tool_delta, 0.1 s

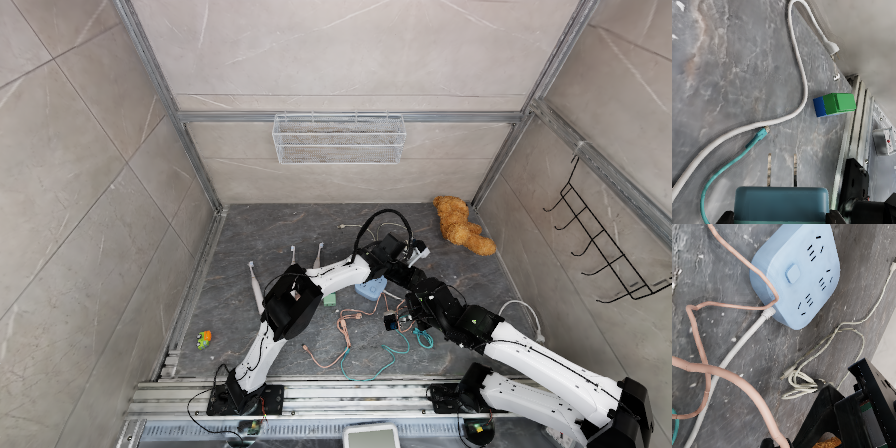R 218 745 348, -23 74 64, -30 -68 67, 4. L 274 752 399, 85 51 -15, 31 -70 -64, 41. Camera 886, 0 76 65, 100 -1 0

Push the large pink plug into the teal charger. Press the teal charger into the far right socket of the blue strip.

R497501501500501500496 L500500500500500500459
